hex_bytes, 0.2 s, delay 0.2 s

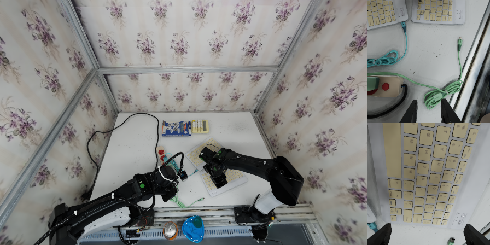R 175 840 312, 0 100 -2, 49 -2 -87, 90. L -33 768 239, 47 85 25, 44 2 -90, 26. Camera 892, 1 76 65, 100 -1 0

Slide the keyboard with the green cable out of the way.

6DA7D48047F37F97C00007FA7FF801800800800B4D
